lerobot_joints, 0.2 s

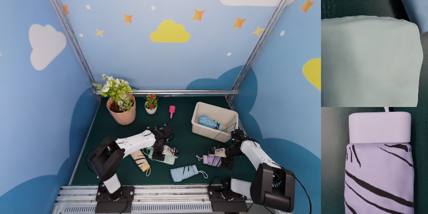R joints -14 71 38 -57 -13 -95, 172 -306 54, 4 23 -97, 99 -17 0, 90. L joints -49 97 65 -53 12 54, 184 47 73, -8 -20 -98, -97 24 3, 49. Camera -131 66 898, 65 -1 -76, -1 -100 1
{"right_j1.pos": -13.9, "right_j2.pos": 71.2, "right_j3.pos": 37.9, "right_j4.pos": -57.3, "right_j5.pos": -13.3, "right_j6.pos": -94.7, "right_grip.pos": 96, "left_j1.pos": -48.5, "left_j2.pos": 96.9, "left_j3.pos": 65.4, "left_j4.pos": -52.5, "left_j5.pos": 11.5, "left_j6.pos": 54.4, "left_grip.pos": 53}

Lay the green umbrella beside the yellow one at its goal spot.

{"right_j1.pos": -11.6, "right_j2.pos": 73.7, "right_j3.pos": 33.0, "right_j4.pos": -48.0, "right_j5.pos": -13.2, "right_j6.pos": -91.9, "right_grip.pos": 97, "left_j1.pos": -48.2, "left_j2.pos": 100.0, "left_j3.pos": 74.7, "left_j4.pos": -52.6, "left_j5.pos": 6.0, "left_j6.pos": 20.9, "left_grip.pos": 6}
